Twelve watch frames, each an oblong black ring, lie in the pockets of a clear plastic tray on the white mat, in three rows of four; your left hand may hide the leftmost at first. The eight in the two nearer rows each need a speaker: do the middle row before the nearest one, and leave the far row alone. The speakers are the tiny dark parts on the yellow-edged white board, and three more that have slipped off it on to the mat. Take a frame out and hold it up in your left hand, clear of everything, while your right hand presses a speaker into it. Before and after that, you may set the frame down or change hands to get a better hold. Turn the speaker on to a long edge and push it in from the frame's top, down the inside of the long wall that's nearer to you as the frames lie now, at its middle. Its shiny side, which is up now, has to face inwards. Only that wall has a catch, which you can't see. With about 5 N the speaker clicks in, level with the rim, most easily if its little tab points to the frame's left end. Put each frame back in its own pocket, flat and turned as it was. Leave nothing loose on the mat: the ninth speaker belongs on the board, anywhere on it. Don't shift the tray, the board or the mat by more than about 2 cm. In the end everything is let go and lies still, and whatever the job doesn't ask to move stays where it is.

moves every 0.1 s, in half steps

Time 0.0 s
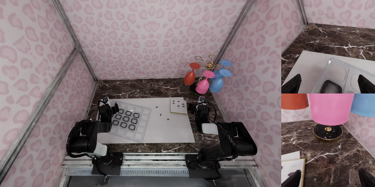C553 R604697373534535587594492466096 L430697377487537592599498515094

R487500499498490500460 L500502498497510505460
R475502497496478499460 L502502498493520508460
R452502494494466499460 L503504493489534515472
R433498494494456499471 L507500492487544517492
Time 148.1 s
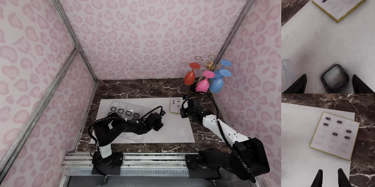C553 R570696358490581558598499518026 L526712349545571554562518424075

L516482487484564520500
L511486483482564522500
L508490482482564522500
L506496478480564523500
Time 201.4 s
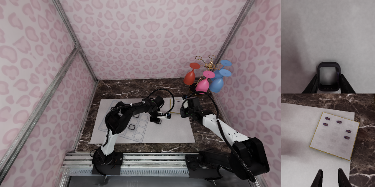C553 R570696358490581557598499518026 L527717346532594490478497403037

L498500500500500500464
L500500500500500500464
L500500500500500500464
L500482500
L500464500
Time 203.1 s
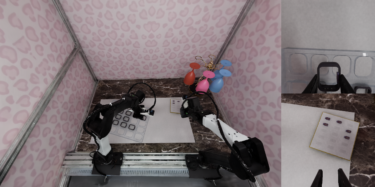C553 R570696358490581557598499518027 L495706350532594491473500404037

L423488492505508495490
L434488489505510495490
L446490485503510495490
L464492483501510496490
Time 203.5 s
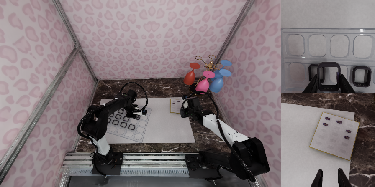C553 R570696358490581557598499518027 L485706352532594493472503404037

L474498481501508496490
L477504480499506496490
L480504482499504496490
L481502490501502496490
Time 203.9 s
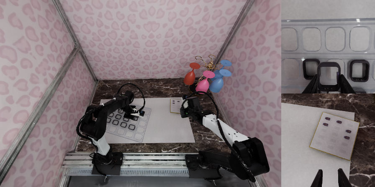C553 R570696358490581557598499518027 L481708350532594491470502405037

L488498490503502493490
L494502491503502493490
L500504490503502495490
L502506491
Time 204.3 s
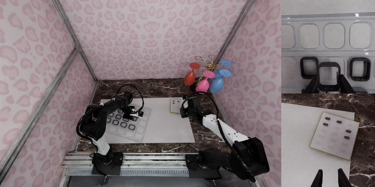C553 R570696358490581557598499518027 L479710350532594492469502405037

L502504491
L502502491
L502500491
L502498489
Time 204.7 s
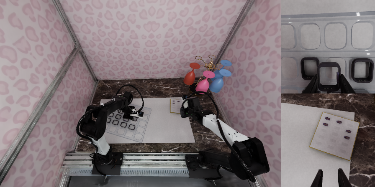C553 R570696358490581557598499518027 L479710351533594493469504405037

L501498487
L501498487
L502496489
L503492495
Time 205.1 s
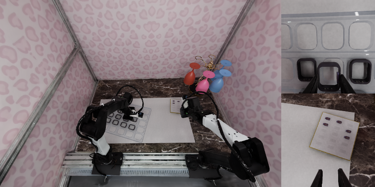C553 R570696358490581557598499518027 L479711349533594492469502405037

L502492500
L502494500
hold
hold
